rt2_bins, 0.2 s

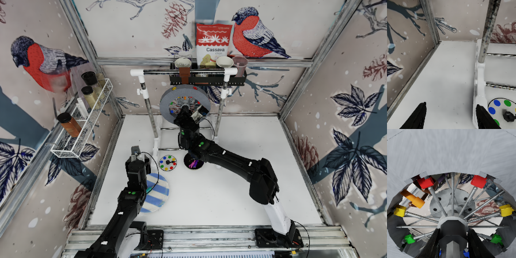R 477 106 333, 100 3 -1, 2 -71 -71, 32. L 318 339 167, 89 28 -35, 26 -96 -11, 58. Camera -93 87 894, 63 -2 -77, -1 -100 1

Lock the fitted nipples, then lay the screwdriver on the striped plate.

0 128 128 128 128 128 128 255 128 128 128 128 128 128 105
